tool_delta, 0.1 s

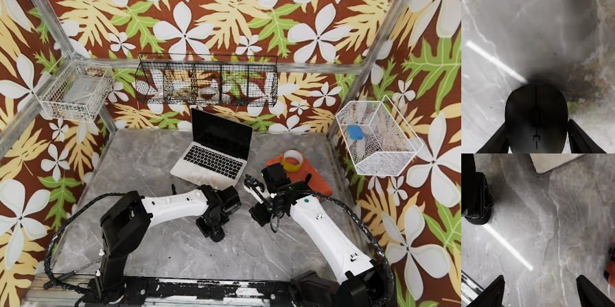R 111 739 327, -23 94 24, 73 1 68, 76. L -62 864 309, 0 100 0, 78 0 62, 61. Camera 888, 0 79 61, 100 0 0

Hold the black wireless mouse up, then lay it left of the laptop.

L501498504500500500485
